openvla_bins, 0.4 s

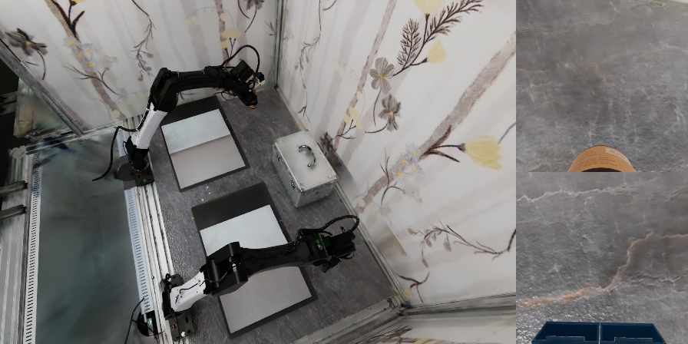R 237 286 922, 34 30 89, 48 76 -44, 56. L -26 -347 1266, 46 15 87, 55 72 -42, 43. Camera 1012, 0 -50 -86

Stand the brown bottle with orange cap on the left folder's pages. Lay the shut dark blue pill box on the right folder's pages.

128 128 128 128 128 128 120 128 128 129 128 128 128 87
